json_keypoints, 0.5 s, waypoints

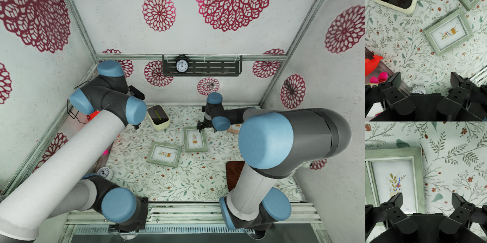R 444 -107 82, 1 0 -100, 0 -100 0, 85. L 331 303 313, 0 2 -100, -68 -73 -2, 85. Camera -129 59 876, 64 -1 -77, -1 -100 0
{"right": {"points": [442.9, -106.7, 202.0, 443.8, -54.3, 82.0, 443.3, -159.3, 82.1]}, "left": {"points": [331.1, 300.6, 433.2, 295.4, 264.9, 312.4, 367.1, 341.5, 314.1]}}

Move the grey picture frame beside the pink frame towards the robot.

{"right": {"points": [436.3, -87.8, 180.1, 433.8, -36.1, 59.8, 438.9, -140.9, 60.4]}}
